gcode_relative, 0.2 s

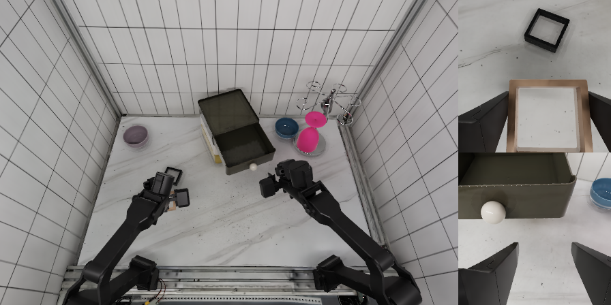R 326 -143 190, 74 31 -59, 37 -93 -2, 49. L 261 262 118, 53 10 -84, 16 -99 -2, 67. Camera -102 30 992, 54 0 -84, 0 -100 0

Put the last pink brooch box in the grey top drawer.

T1 G91 G1 X-0.4 Y2.0 Z-0.4 A-0.1 B0.0 C0.1 S49.6
T2 G91 G1 X22.0 Y-34.6 Z31.9 A0.0 B-0.9 C-5.1 S61.7
